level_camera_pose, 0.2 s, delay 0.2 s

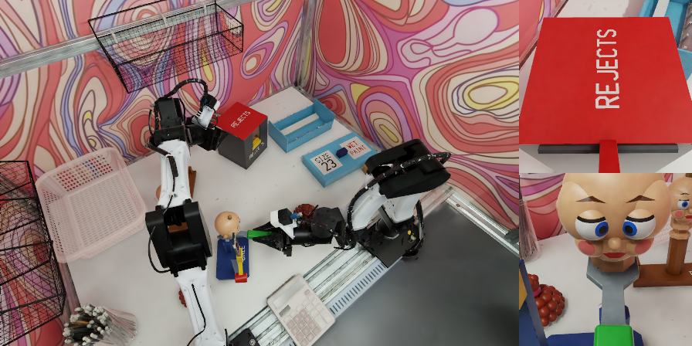R -13 680 281, -100 7 0, 0 3 100, 19. L -140 598 594, 48 53 69, 82 0 -57, 59. Camera 805, -1 81 58, 100 1 0
R497670320400507500500503600019 L465650398548553569582500443059

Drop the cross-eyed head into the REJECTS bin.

R498672322401512499500503600000 L465650398549553569582500442017
